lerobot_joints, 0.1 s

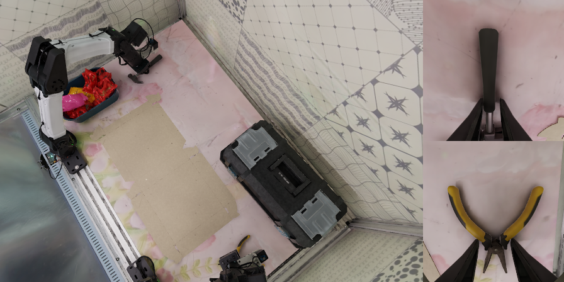R joints -25 96 52 -35 -3 -16, 287 -425 18, 20 -3 -98, -16 -99 0, 54. L joints 16 126 94 -47 0 7, 444 430 15, 19 3 -98, 17 -99 0, 29. Camera 329 -209 938, 16 21 -96, 80 -60 1
{"right_j1.pos": -24.5, "right_j2.pos": 95.5, "right_j3.pos": 52.0, "right_j4.pos": -34.8, "right_j5.pos": -2.8, "right_j6.pos": -15.6, "right_grip.pos": 59, "left_j1.pos": 15.7, "left_j2.pos": 125.9, "left_j3.pos": 93.8, "left_j4.pos": -46.6, "left_j5.pos": 0.4, "left_j6.pos": 6.6, "left_grip.pos": 32}

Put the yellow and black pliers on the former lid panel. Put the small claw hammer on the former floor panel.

{"right_j1.pos": -24.5, "right_j2.pos": 95.5, "right_j3.pos": 52.0, "right_j4.pos": -34.9, "right_j5.pos": -2.8, "right_j6.pos": -15.7, "right_grip.pos": 30, "left_j1.pos": 15.7, "left_j2.pos": 125.9, "left_j3.pos": 93.8, "left_j4.pos": -46.6, "left_j5.pos": 0.3, "left_j6.pos": 6.6, "left_grip.pos": 1}
